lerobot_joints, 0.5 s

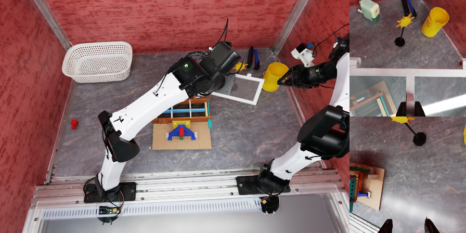R joints -31 96 102 -90 -35 -31, 311 -376 252, 37 44 -82, 12 -90 -43, 32. L joints -61 118 135 -63 -13 -30, 289 -138 302, 52 -48 -71, -50 -84 21, 8. Camera -133 34 831, 49 0 -87, -5 -100 -2
{"right_j1.pos": -31.1, "right_j2.pos": 96.1, "right_j3.pos": 101.9, "right_j4.pos": -90.0, "right_j5.pos": -35.2, "right_j6.pos": -30.9, "right_grip.pos": 37, "left_j1.pos": -60.5, "left_j2.pos": 118.2, "left_j3.pos": 135.3, "left_j4.pos": -62.9, "left_j5.pos": -12.7, "left_j6.pos": -30.0, "left_grip.pos": 9}

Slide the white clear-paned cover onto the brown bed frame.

{"right_j1.pos": -31.1, "right_j2.pos": 96.1, "right_j3.pos": 101.9, "right_j4.pos": -90.0, "right_j5.pos": -35.2, "right_j6.pos": -30.9, "right_grip.pos": 37, "left_j1.pos": -52.7, "left_j2.pos": 113.9, "left_j3.pos": 136.5, "left_j4.pos": -79.1, "left_j5.pos": -18.8, "left_j6.pos": -46.8, "left_grip.pos": 0}
